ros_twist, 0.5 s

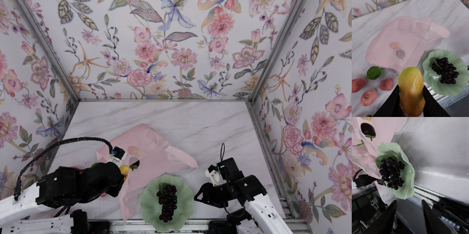R 92 -167 118, 2 61 -80, -5 -79 -61, 48. L 147 136 223, 57 -26 -78, -42 -91 0, 37. Camera -127 -62 884, 64 -1 -77, 0 -100 1

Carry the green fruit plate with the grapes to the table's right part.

right_twist: {linear: {x: 0.017, y: 0.044, z: -0.066}, angular: {x: -0.01, y: 0.00, z: 0.05}}
right_gripper: {position: 0.046}
left_twist: {linear: {x: 0.000, y: 0.000, z: 0.000}, angular: {x: 0.00, y: 0.00, z: 0.00}}
left_gripper: {position: 0.033}
